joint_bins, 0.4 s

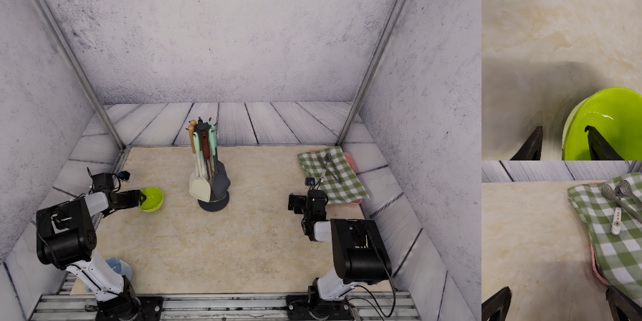R joints -1 90 25 33 1 1, 388 -317 68, 87 -5 -50, -5 -100 1, 89. L joints 20 102 54 -13 24 8, 400 378 41, 58 -23 -79, 0 -96 28, 43. Camera -148 -54 891, 67 0 -74, -1 -100 0

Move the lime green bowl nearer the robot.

128 128 128 128 128 128 255 128 128 129 127 128 128 114
